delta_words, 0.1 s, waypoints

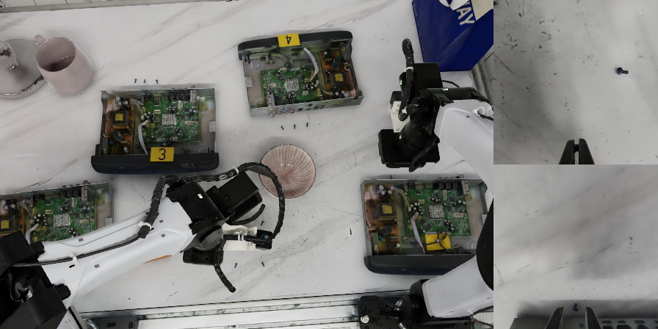R 296 793 275, 2 100 0, 100 -2 1, 18. L -74 797 112, -1 100 -2, -8 -2 -100, 4. Camera 833, 0 95 32, 100 0 0

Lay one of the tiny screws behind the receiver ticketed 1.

R left 63 up 41 near 47 ccw 7 open 1 L left 76 up 50 away 31 tipaway 1 ccw 4 close 4
